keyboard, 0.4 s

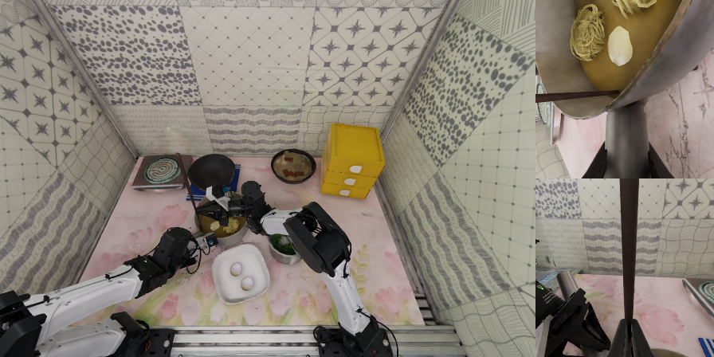R -216 633 381, -99 -2 -11, -11 0 99, 6. L -262 743 326, 1 70 72, 33 67 -66, 30. Camera 800, 1 78 63, 100 -1 0

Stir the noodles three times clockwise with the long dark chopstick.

R> a2 w20 i1 e1 j1 x6 L> x30
